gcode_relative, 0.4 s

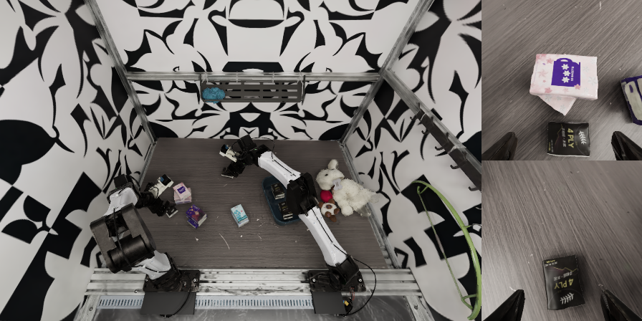R 495 104 66, 23 59 -77, 92 -40 -4, 71. L 302 374 98, 48 -44 -76, -71 -71 -4, 86. Camera -124 64 897, 62 -1 -78, 0 -100 1

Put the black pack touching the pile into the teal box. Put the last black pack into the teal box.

T1 G91 G1 X-1.2 Y2.1 Z-1.0 A0.5 B-0.1 C0.1 S71.1
T2 G91 G1 X-1.7 Y-1.8 Z-14.5 A-1.5 B2.7 C-0.5 S87.1
